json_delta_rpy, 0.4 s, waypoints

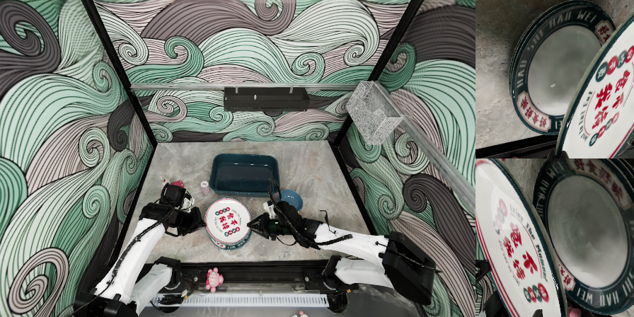R 168 -2 111, 21 81 -55, -19 -52 -83, 27. L 164 189 140, 16 -53 -83, 27 -79 55, 4. Camera -125 53 884, 65 0 -76, 0 -100 0

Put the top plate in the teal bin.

{"right": {"position": {"x": 0.0, "y": 0.1, "z": 0.1}, "grip": 0.00}, "left": {"rotation": {"roll": -0.1, "pitch": 0.0, "yaw": 0.0}, "grip": 0.00}}
